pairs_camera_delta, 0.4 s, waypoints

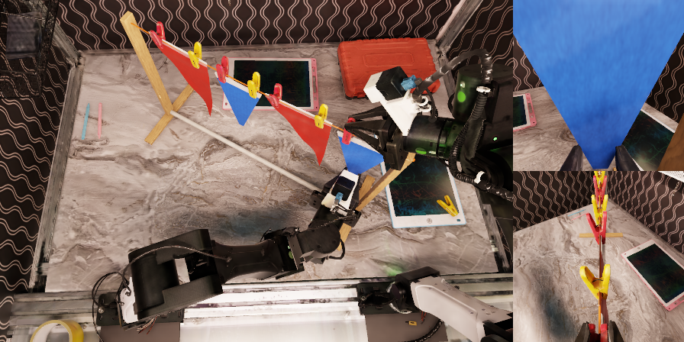R 162 -76 561, -76 -23 60, 50 -80 34, 14. L 199 12 718, 51 -80 32, 86 43 -28, 27. Camera 866, -1 -37 -93

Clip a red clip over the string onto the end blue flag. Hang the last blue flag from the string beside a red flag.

R: position x=+0 y=+2 z=+5 rotation rx=+1.2 ry=-0.1 rz=+0.1 grip=-14 | L: position x=+0 y=+0 z=+0 grip=-7
